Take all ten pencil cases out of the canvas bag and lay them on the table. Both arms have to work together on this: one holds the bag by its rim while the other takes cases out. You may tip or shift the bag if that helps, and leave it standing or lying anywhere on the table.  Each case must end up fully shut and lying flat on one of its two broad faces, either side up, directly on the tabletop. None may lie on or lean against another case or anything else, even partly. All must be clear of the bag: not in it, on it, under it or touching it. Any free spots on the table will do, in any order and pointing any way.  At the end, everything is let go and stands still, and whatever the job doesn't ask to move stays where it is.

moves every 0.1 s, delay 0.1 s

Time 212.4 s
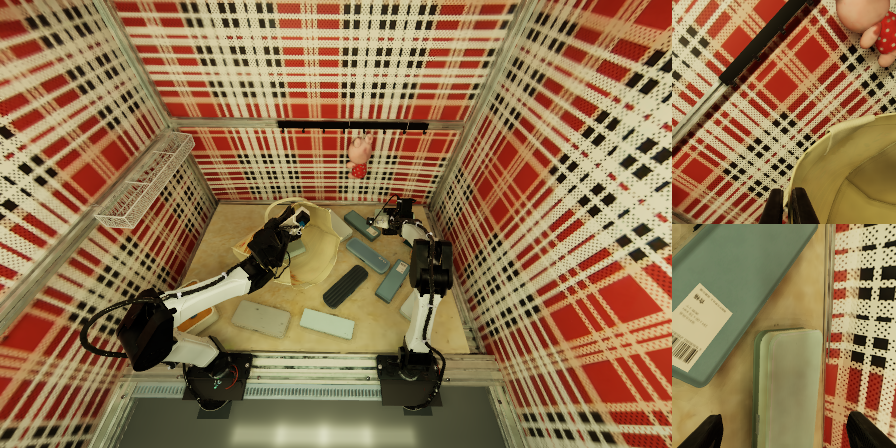C551 R558703421480569569503430571069 L466642381515492599571571495005

R469483464497486504500 L506508499498502501496
R463477458498484505500 L506508499498502501496
R468476468500487504500 L506508499498502501496
R468474467500486504500 L506508499498502501496
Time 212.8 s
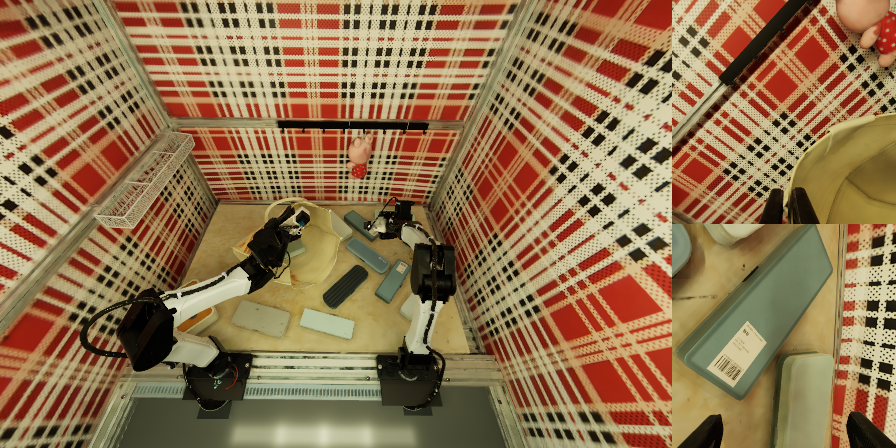C551 R551701413471570565499432573069 L466642381515492599571571495005

R468478465500486505500 L506508499498502501496
R464481457498484505500 L506508499498502501496
R470483464498487504500 L506508499498502501496
R468481465499486505500 L506508499498502501496
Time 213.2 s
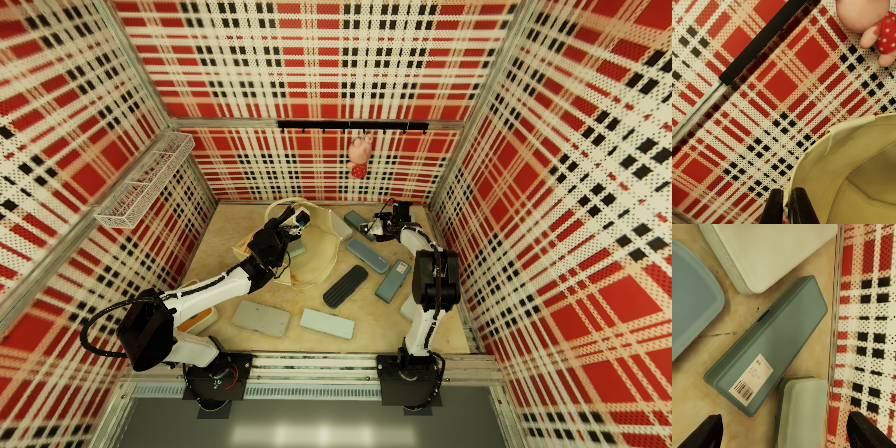C551 R544696406462569562495432573069 L466642381515492599571571495005

R468481462499486505500 L506508499498502501496
R464482455499485506500 L506508499498502501496
R471484463499487504500 L506507499498502501496
R470482463500486505500 L506508499498502501496
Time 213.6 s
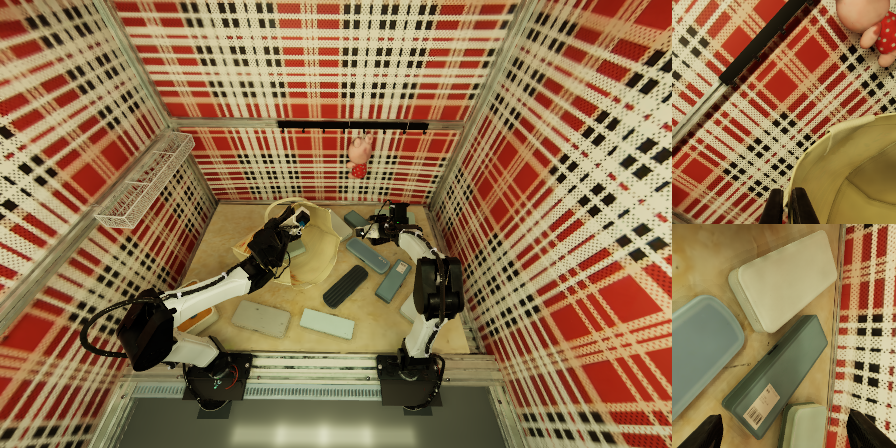C551 R536692399453567558491431572069 L466642381515492599571571495005

R470483462499486505500 L506508499498502501496
R465484455499484506500 L506508499498502501496
R471486462499487505500 L506508499498502501496
R471485461499486505500 L506508499498502501496
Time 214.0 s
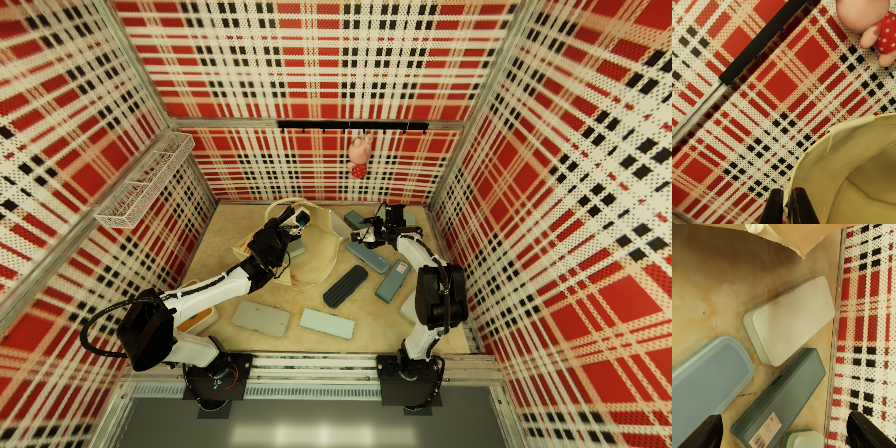C551 R528687391445564553487431571069 L466642381515492599571571495005

R471486460499486505500 L506508499498502501496
R466486453498484506500 L506508499498502501496
R472487460499487505500 L506508499498502501496
R473486461499487506500 L506508499498502501496
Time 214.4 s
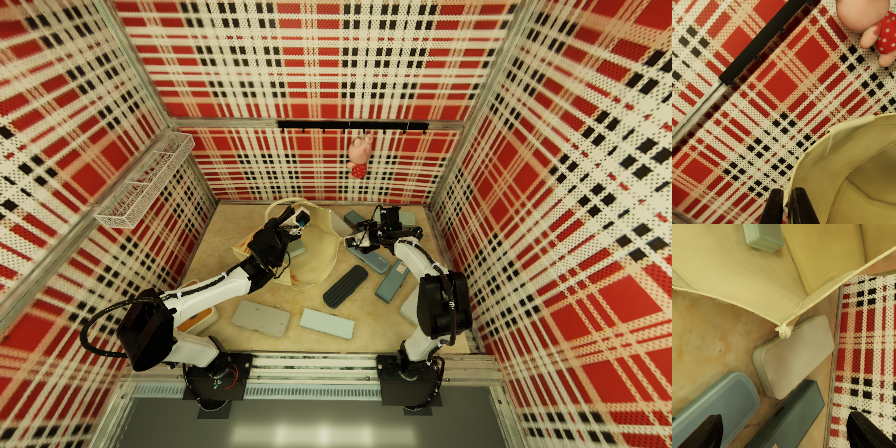C551 R520684383437562547483430569069 L466642381515492599571571495005

R473487459499486506500 L506508499498502501496
R470487455498485506500 L506508499498502501496
R474488461498487505500 L506508499498502501496
R478488464499488505500 L506508499498502501496
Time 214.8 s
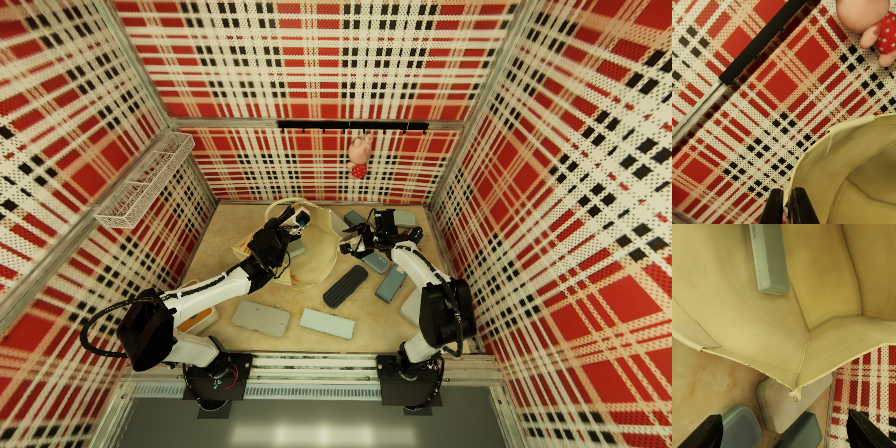C551 R512681375430558540479429567069 L466642381515492599571571495005

R483491467498490505500 L506508499498502501496
R484493467498490504500 L506508499498502501496
R485492470498491504500 L506508499498502501496
R487492473498492504500 L506507499498502501496
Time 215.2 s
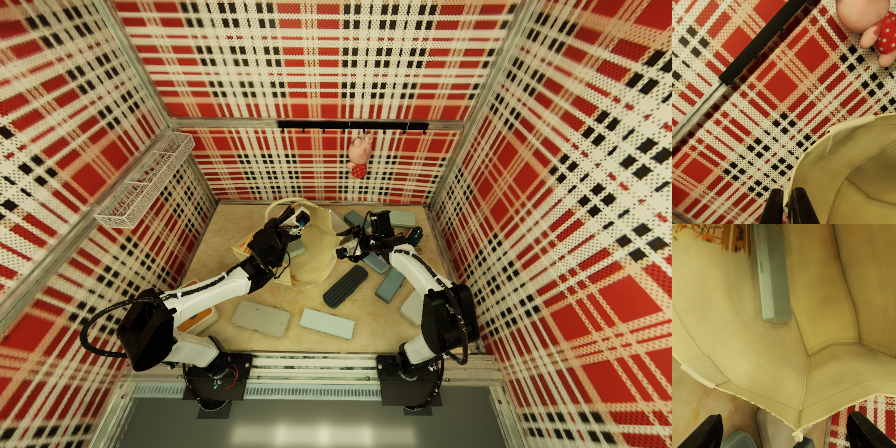C551 R507678370425556535476428565069 L466642381515492599571571495005

R489494474498493503500 L506508499498502501496
R491495475497493503500 L506508499498502501496
R491495476497494503500 L506508499498502501496
R492495477497494503500 L506507499498502501496
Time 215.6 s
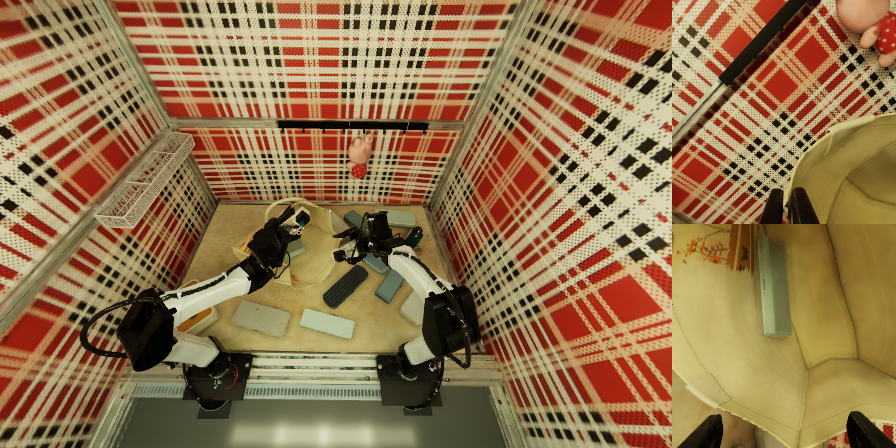C551 R504677367423555532475427563069 L466642381515492599571571495005

R492495476498494503500 L506507499498502501496
R493495478498494503500 L506508499498502501496
R495496481498495502500 L506508499498502501496
R497496484498496502500 L506508499498502501496
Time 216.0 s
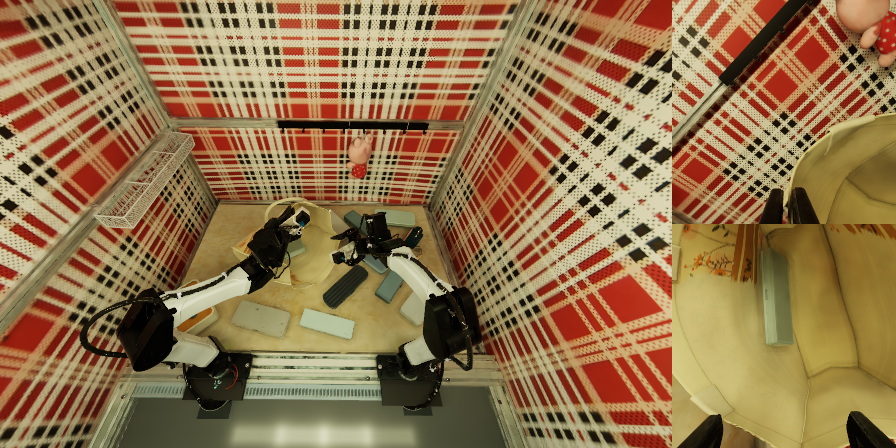C551 R502677365421554530474427563069 L466642381515492599571571495005

R497496484498497502500 L506508499498502501496
R497496484498497502500 L506508499498502501496
R498496484498496502500 L506508499498502501496
R498496487498497501500 L506508499498502501496
